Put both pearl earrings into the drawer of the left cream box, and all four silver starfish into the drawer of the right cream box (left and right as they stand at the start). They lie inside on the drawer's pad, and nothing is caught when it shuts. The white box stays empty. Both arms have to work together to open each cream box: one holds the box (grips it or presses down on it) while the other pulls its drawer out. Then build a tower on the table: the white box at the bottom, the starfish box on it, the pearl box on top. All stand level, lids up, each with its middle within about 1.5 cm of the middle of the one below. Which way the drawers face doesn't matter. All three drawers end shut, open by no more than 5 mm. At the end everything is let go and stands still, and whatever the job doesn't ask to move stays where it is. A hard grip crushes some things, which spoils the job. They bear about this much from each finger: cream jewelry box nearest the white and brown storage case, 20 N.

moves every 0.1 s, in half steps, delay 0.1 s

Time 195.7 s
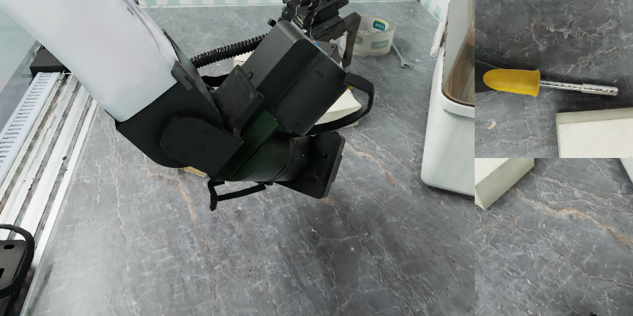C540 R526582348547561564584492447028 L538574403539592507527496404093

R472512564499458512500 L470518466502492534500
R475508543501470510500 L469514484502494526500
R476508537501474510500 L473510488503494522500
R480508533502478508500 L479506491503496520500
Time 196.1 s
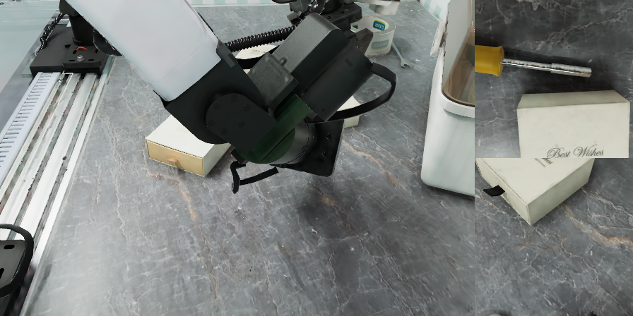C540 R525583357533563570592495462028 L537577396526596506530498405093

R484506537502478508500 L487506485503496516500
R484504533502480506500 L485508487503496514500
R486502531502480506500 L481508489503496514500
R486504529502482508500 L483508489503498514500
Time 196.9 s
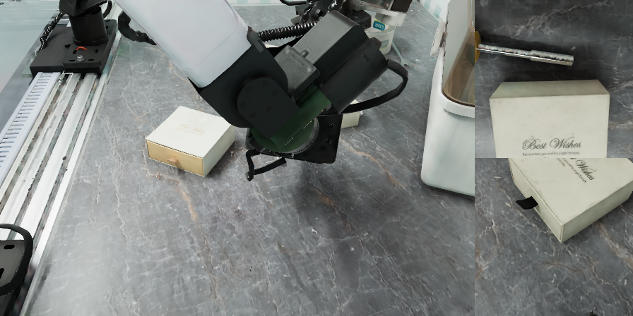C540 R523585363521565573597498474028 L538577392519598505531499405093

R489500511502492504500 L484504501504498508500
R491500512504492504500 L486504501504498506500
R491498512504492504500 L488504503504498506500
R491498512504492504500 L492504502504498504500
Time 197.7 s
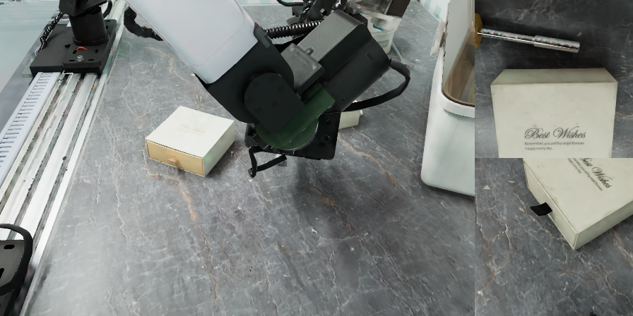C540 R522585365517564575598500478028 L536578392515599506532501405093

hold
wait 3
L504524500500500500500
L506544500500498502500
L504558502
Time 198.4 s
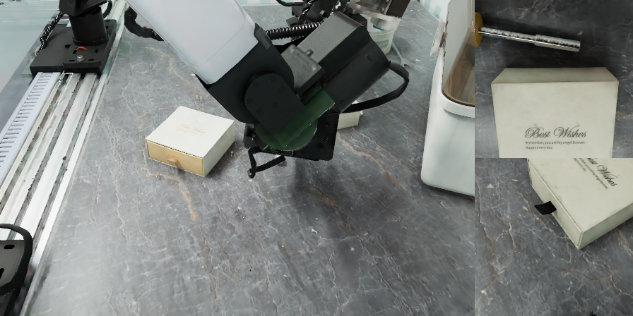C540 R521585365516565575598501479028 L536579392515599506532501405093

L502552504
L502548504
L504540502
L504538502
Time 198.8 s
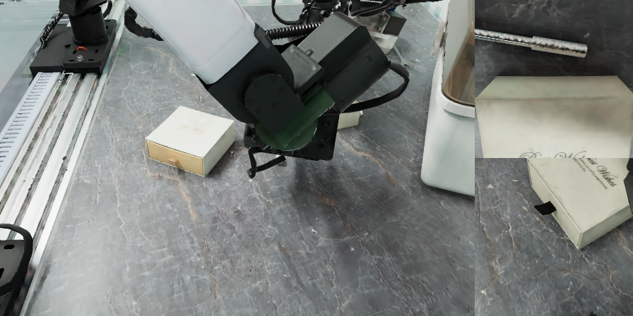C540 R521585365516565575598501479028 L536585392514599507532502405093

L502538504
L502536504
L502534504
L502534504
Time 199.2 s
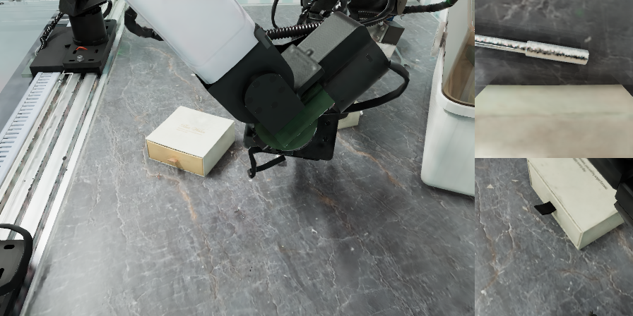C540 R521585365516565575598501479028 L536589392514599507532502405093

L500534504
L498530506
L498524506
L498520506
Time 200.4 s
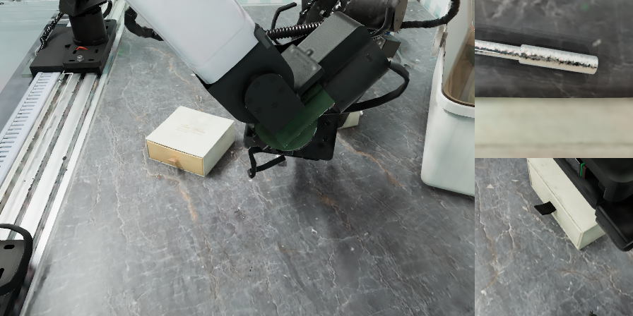C540 R521585365516565575598501479028 L536593392513599507533502406081

L500500500500500500495
L500496500
L500496500
L500496500
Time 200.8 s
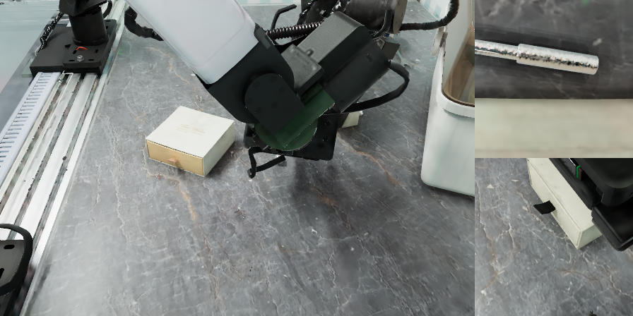C540 R521585365516565575598501479028 L536594392513599507533502406079

L502496500500500500508
L502496498
L502496498
L502496498
L502496498
L502496498
L502496498
L502496498
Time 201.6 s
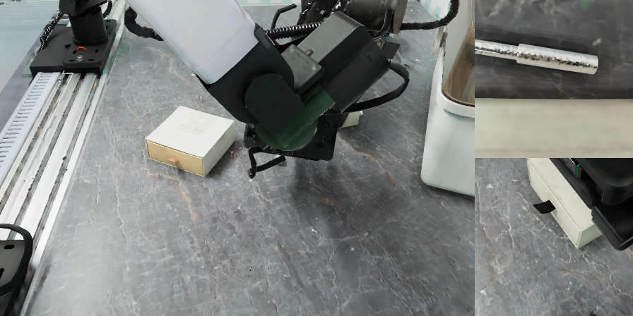C540 R521585365516565575598500479028 L536593392513599507533502406079

hold
hold
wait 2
R502498504 L500472500
R502498508 L500442500
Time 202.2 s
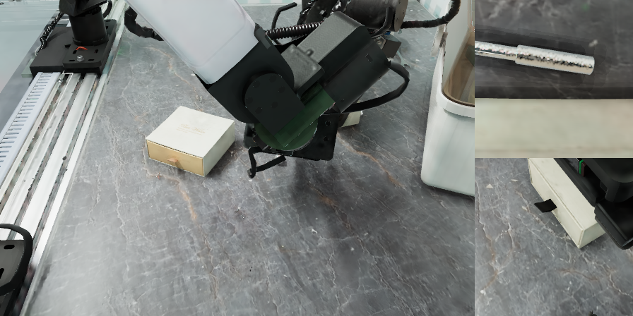C540 R522585365516565575598500479028 L536593392513599507533502406079

R501500510 L502424500
R501502514 L494446506500486500500
R499502516 L481478515502470504500
R501502518 L473500520504458506500
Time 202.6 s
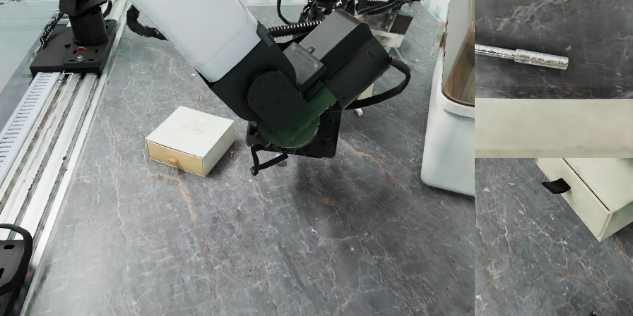C540 R522585366516565575598499479028 L537584391515599506537500407079

R501500518 L477500521502452504500
R501500516 L479502521502448502500
R499500514 L479504523504446500500
R499500512 L476504525504446500500
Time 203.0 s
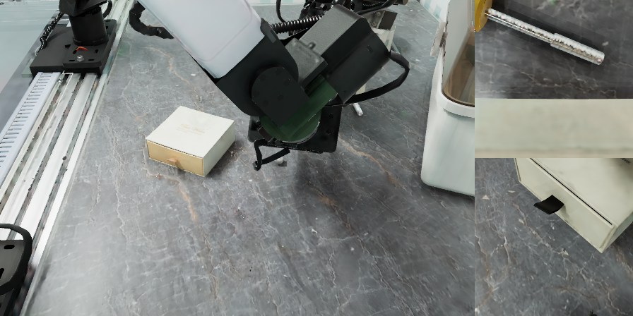C540 R523585368516565575598499479028 L535585392511599508555500417079

R499502512 L476502527506446500500
R499502514 L478498529506444498500
R501502516 L480492529506444496500
R499500514 L480492529506444498500
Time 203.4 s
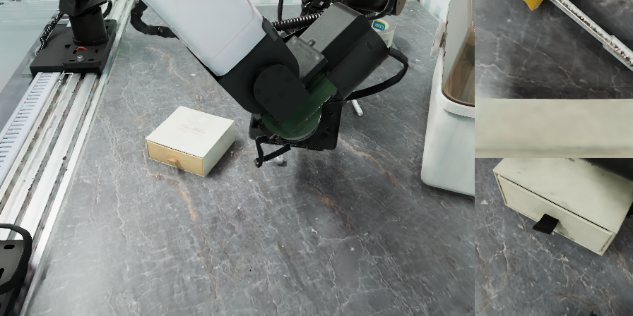C540 R523585370516565574598499479028 L533587394508599511575501434079

R499500510 L480490529506446498500
R498500508 L480488527506446496500
R500500508 L478488527506446498500
R499500512502498502500 L476490527506446498500
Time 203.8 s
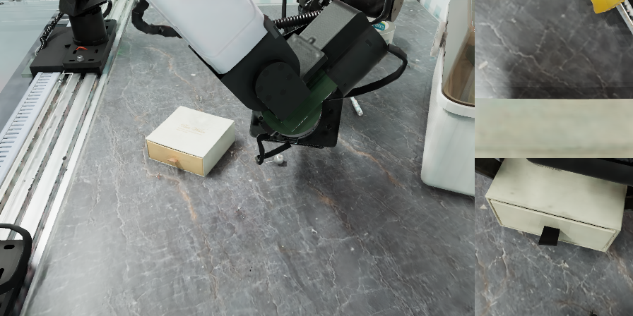C540 R523585371517565574598499479028 L530588395505599513590502455079

R499500512 L478488529506446498500
R497502510 L480496527506460498500
R494500508 L485500523506474498500
R494500508 L489504521506486498500
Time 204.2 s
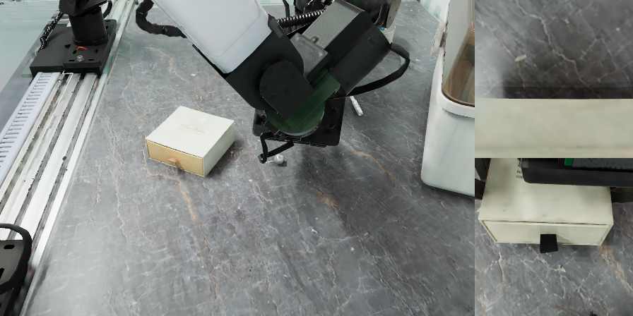C540 R524585371516565575598499479028 L527590397501599515597503478079

R494500508 L497502516504492496500
R494500508 L499502514502496496500
R494500506 L499504514
R496498502 L497506516
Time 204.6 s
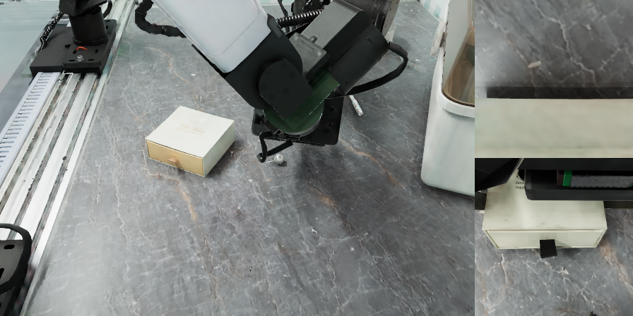C540 R524585372516565575598499480028 L527592397500599515598503480079

R498498502 L499500514
L499496514
L499492514
L499492514
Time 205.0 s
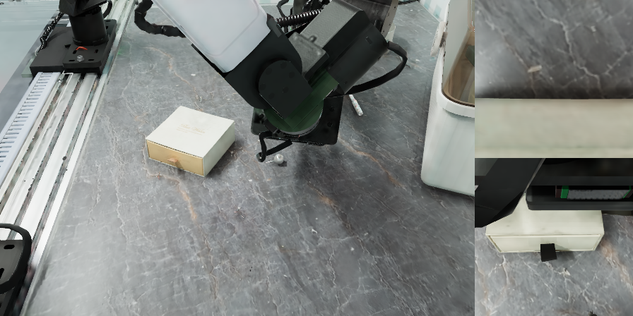C540 R524585372516565575598500479028 L527594397501599515598502480079

L497492516
L497492516
L495492516
L497492514
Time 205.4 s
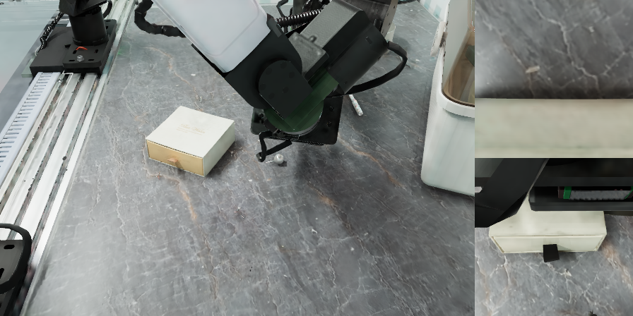C540 R524585372515564575598500480028 L527594397501599515598502481079

L497492510
L500492506
L500492504
L498492502
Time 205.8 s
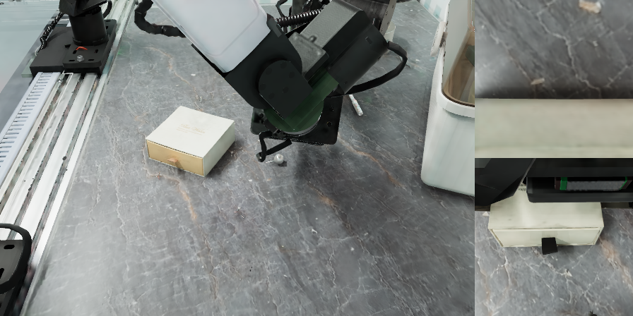C540 R523585372515564575598500480028 L527594399501599517598502481079

L498494500
L498494498
L498496496
L500498496
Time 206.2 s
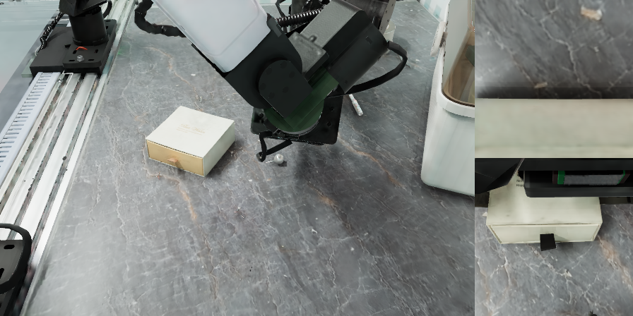C540 R524585372515564575598500480028 L527593399501599517598502481079

hold
hold
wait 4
L500500498500500500514
L500500498500500500513
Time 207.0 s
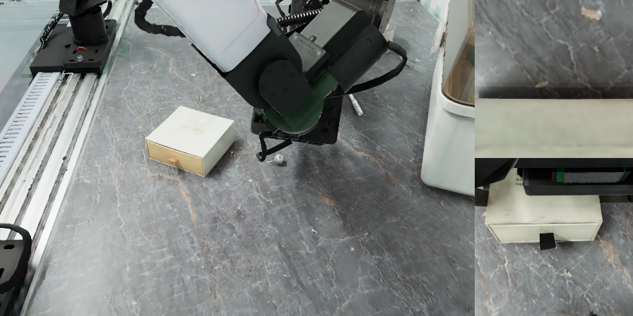C540 R524585373515564575598500480028 L527593399501599517598502481081

L500500498500500500508
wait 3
L505500510492500502500
L507502518486500501500
L507502524482502503500
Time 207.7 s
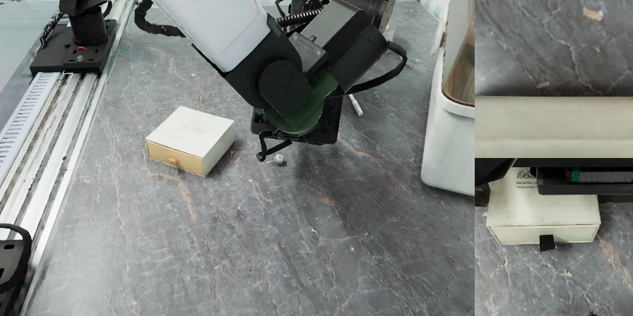C540 R524585373515564575598500480028 L527593400501599516598502482091

L505502518486502503500
L505504510486504501500
L502508504484506501500
L500508506484506503500
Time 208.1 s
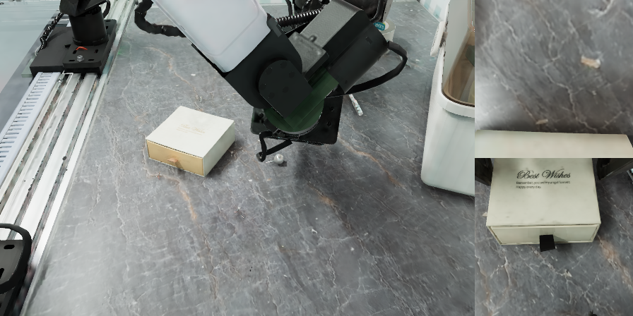C540 R524585373515564575598500480028 L528592405499599511599502484091

L504506506482506501500
L507504510482504501500
L504506508486504501500
L502504500490506499500
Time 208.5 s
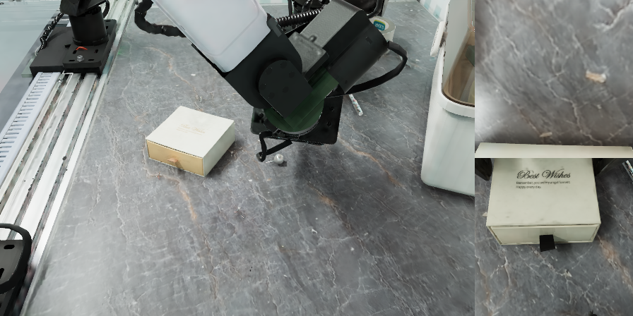C540 R524585373515564575598500480028 L528593407498600505599503483091

L500506494492506500500
L498506492494504500500
L498504494494504500500
L498504494494504500500
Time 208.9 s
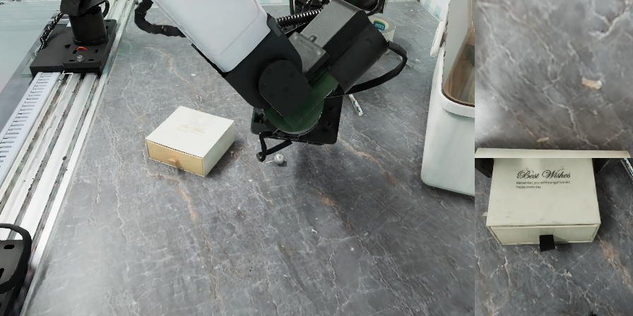C540 R524585373515564575598500480028 L528593407498600503598502482091

L498504496
hold
hold
hold
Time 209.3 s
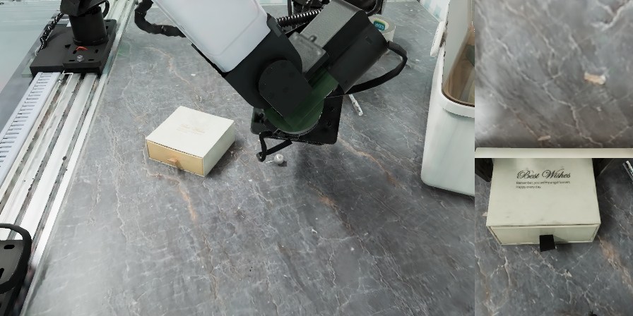C540 R524585373515564575598500480028 L528594406498600501598502480091

hold
hold
hold
R503510522 L500500502502498500495
R506518540500502500500 L500500502502500500495
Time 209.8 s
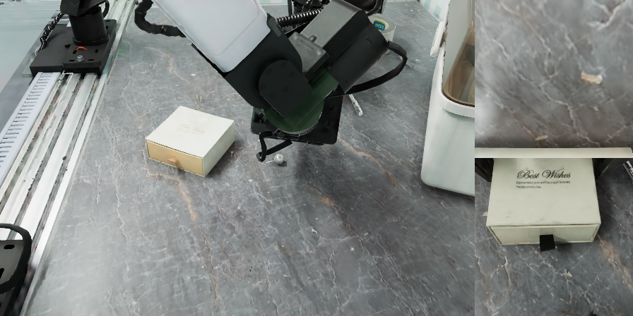C540 R523585373515564575598500480028 L528594406499600501598502480090

R509524551 L500500502502500502495
R512520535498506500500 L500500502502500502495
R519514525498508498500 L500498502502500500495
R523506521500510496500 L500500500502500500495
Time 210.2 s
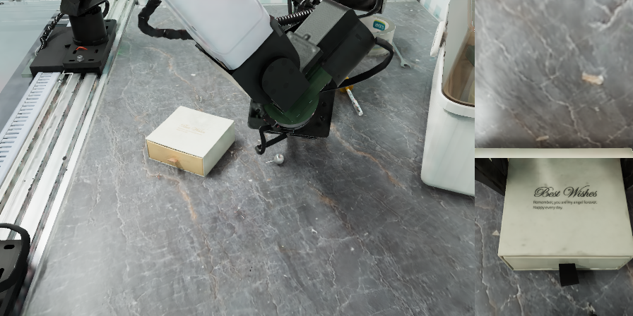C540 R522588380512565575598502482028 L528594406498600501598502480083

R523508523500508496500 L500498500502500500495
R519512523500506496500 L500500500502500500495
R519512519500506496500
R517510517500506496500
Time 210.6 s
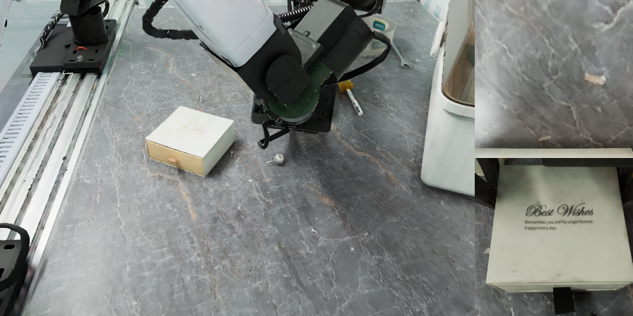C540 R523590384513565575598502482028 L528593406498600501598502480079

R517508515500506496500
R517508517500506496500 L502500500500500500508
R517508513500506496500
R514506507500506496500
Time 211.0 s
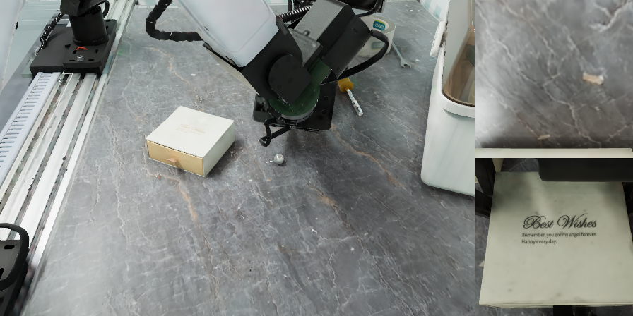C540 R524590386513565575598501481028 L528593406498600501598502480079

R514506503500506498500
R514504501500506498500
R512504501500506498500
R512504501498506496500
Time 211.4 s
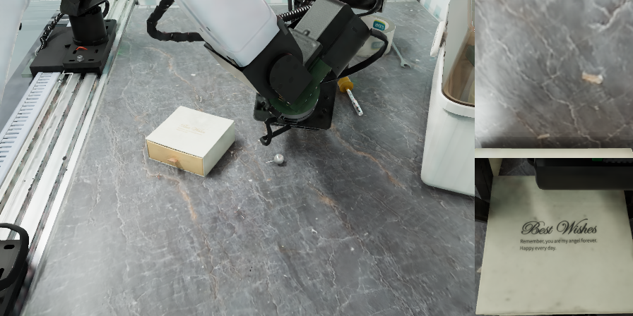C540 R524590387514565575598501481028 L528593406498600501598502480079

R510504499
R506504500
R504502500
hold
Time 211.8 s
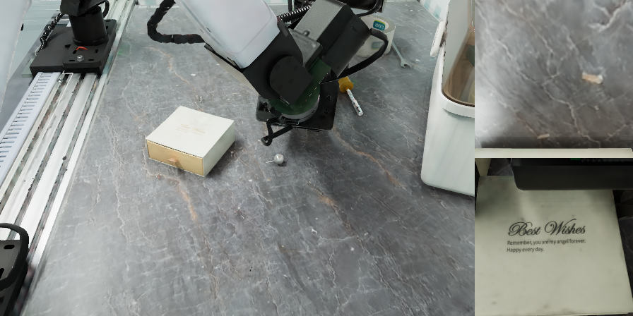C540 R526591387517565574598499478028 L528593406498600501598502480079

hold
hold
R498500500500500502495
R498500500500500502495
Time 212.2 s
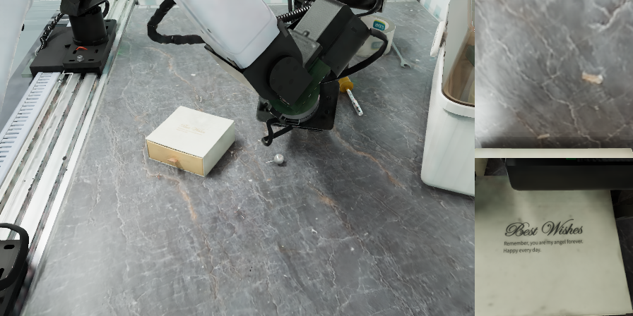C540 R526591387517565574598499478027 L528593406498600501598502480079

R498500500500500502495
R498500500500500500495
R498500500500498500495
R498500500500498500495
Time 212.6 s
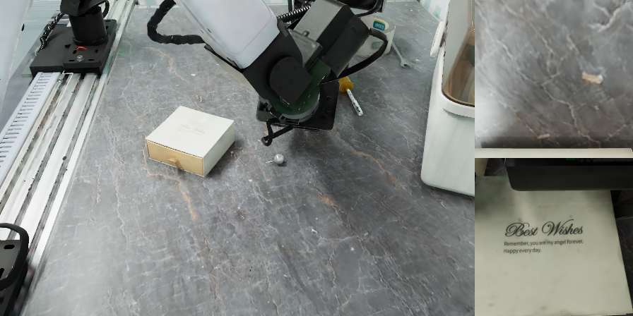C540 R526591387517565574598499478019 L528593406498600501598502480079

R498500500500498500495
R498500500500500500495
R498500498500500500495
hold
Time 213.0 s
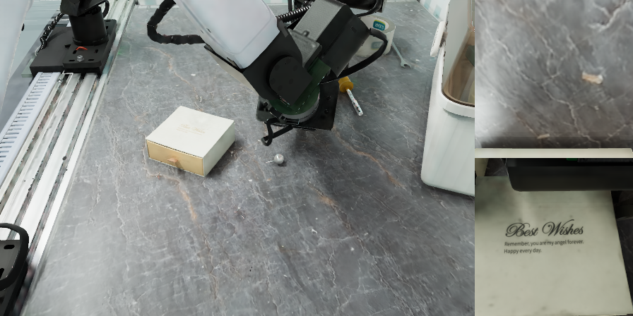C540 R526591387517565574598499478012 L528593406498600501598502480079

hold
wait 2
R494502474
R489500453
R484500439
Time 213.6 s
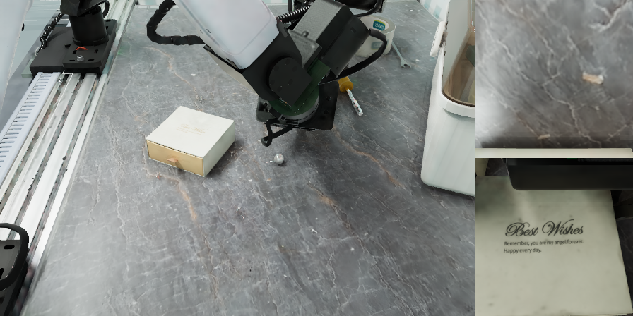C540 R526591386517565574598499478012 L528593406498600502598502480079

R485498447
R487496455
R488496461
R488496459
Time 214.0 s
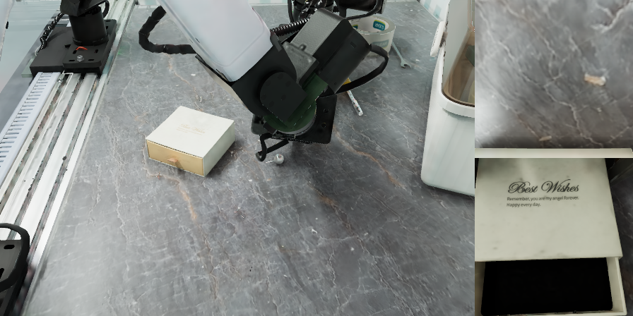C540 R524591380517564575598500478012 L528593406498600502598503480079

R488496461
R488496465
R490496467
R490496467
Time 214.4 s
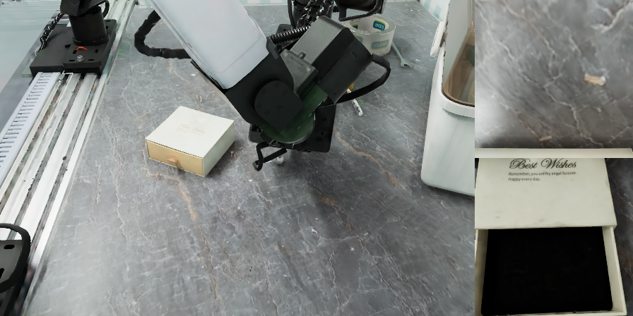C540 R523592375517564575598500478012 L528593406498600502598503480079

R490494467
R490496471
R491494477
R493494482
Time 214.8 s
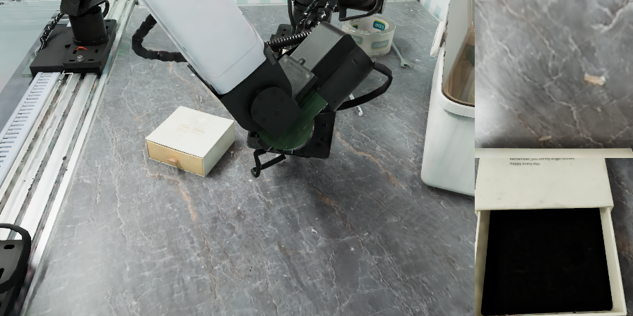C540 R523592373517564575598500478012 L528593406498600502598503480079

R493494484
R493494484
R491494485
R493496490
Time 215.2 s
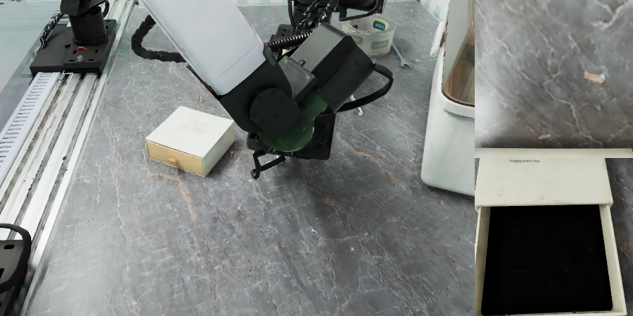C540 R523591372517564575598499478012 L528593406498600501598503480079

R494496496
R496496500 L502500504
R498498500 L502500504
R498498502 L502500502
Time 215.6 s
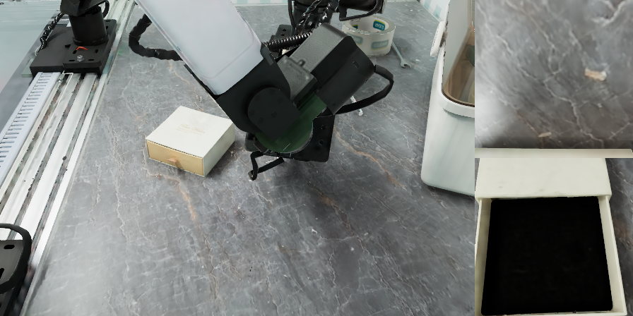C540 R522591371517565574598500478012 L528593406497600500598503480079

L502500504
L502500504
hold
L502500504
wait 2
R498498502502498500524
R498498502502498500524
R500500500500500500513
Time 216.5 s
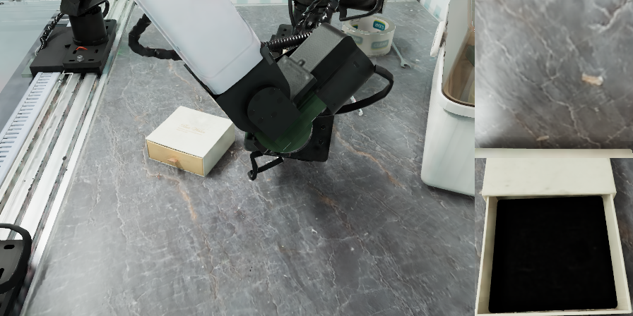C540 R521591371515564575598501479035 L529593407499600502598502481079

R504500498 L496500498
R506500498 L496500498
R506500498 L496500498
R500462474 L496500498
R495424448 L496500498
R482434427496502500491 L496500498
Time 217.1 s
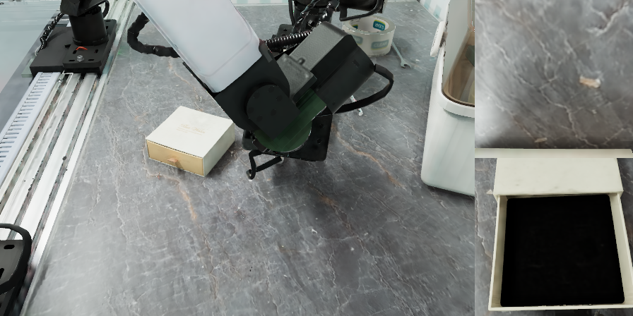C540 R521588370516565575598501479035 L529593407499600502598502481079

R467468418492500504491 L496500498
R449520423485498511495 L496500498
R439542422481496517500
R441534420483496513500
